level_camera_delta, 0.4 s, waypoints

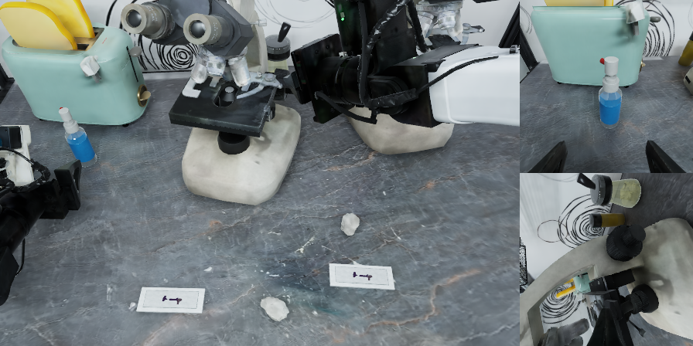R 43 359 506, -50 48 72, 30 88 -37, 0. L -341 478 439, 4 23 97, 100 -1 -4, 71. Camera 553, -1 75 66, 100 2 0

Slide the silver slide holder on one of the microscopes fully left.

R485509499498499499501 L500500501500500500501
